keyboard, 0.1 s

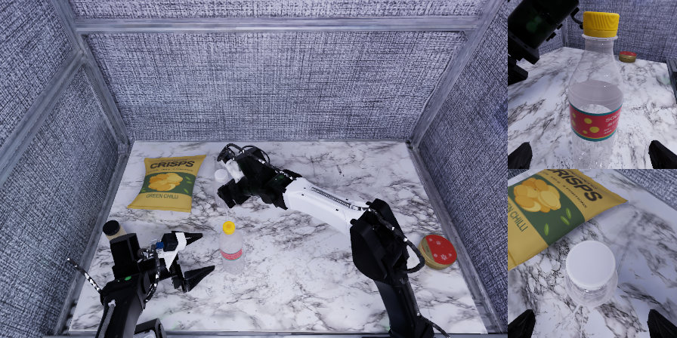R -70 733 554, -54 66 52, 69 0 72, 92. L -135 727 330, 90 13 41, 41 -1 -91, 91. Camera 878, 0 77 64, 100 1 0

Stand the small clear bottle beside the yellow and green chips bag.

esc
